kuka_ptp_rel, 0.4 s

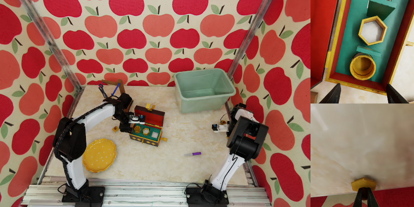R joints -29 117 80 -50 11 -104, 317 -515 24, -7 -19 -98, 96 -28 -1, 10. L joints -25 113 88 -58 16 64, 342 91 86, -2 -30 -95, -100 1 1, 67. Camera -87 -64 885, 61 2 -79, 1 -100 -1

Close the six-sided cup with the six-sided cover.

R: PTP_REL {A1 5.56, A2 -7.97, A3 -5.97, A4 -2.94, A5 0.04, A6 2.52}
R: GRIP(0.0)
L: PTP_REL {A1 2.94, A2 -7.05, A3 -9.97, A4 8.85, A5 -1.11, A6 -5.67}
L: GRIP(68.1)
